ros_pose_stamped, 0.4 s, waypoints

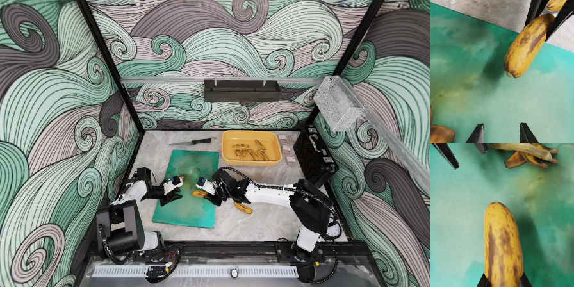R 229 101 81, 21 65 -73, 95 -32 0, 23. L 233 236 86, 24 -73 -65, -94 -33 3, 30. Camera -134 62 892, 65 0 -76, 0 -100 0
right_pose: {position: {x: 0.2294, y: 0.1008, z: 0.0810}, orientation: {x: -0.755, y: -0.544, z: -0.297, w: 0.215}}
right_gripper: {position: 0.0229}
left_pose: {position: {x: 0.2334, y: 0.2357, z: 0.0859}, orientation: {x: 0.744, y: -0.519, z: 0.336, w: 0.253}}
left_gripper: {position: 0.0295}

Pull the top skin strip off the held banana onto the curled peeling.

right_pose: {position: {x: 0.2190, y: 0.1341, z: 0.0738}, orientation: {x: -0.650, y: -0.641, z: -0.287, w: 0.289}}
right_gripper: {position: 0.0206}
left_pose: {position: {x: 0.2217, y: 0.2223, z: 0.0730}, orientation: {x: 0.704, y: -0.531, z: 0.367, w: 0.294}}
left_gripper: {position: 0.0306}
